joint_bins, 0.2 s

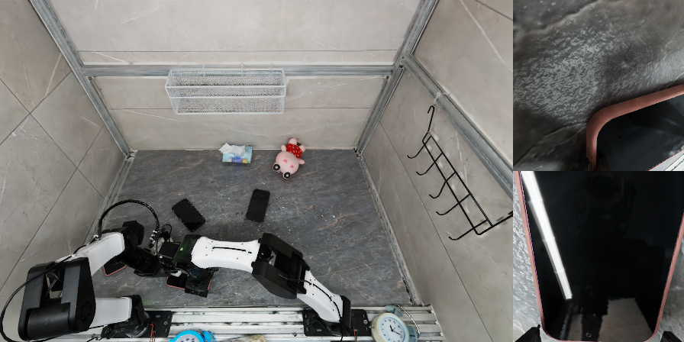R joints 74 129 104 -66 0 -5, 121 109 30, -1 -1 -100, 98 -20 -1, 72. L joints 8 77 31 -54 28 21, 148 247 18, -9 -49 -87, -16 -85 50, 6. Camera -117 -57 888, 64 -1 -77, -1 -100 0

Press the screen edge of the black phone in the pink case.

128 128 127 128 128 128 203 128 129 128 128 128 129 8
